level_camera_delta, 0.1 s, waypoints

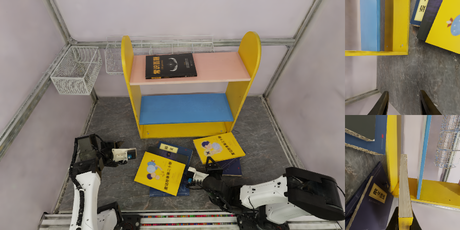R 166 762 367, -6 21 97, -3 -98 21, 12. L -224 698 396, 33 63 70, 6 73 -68, 42. Camera 872, 0 77 64, 100 0 0

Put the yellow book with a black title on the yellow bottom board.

R501500501500500500488 L500500500500499500501
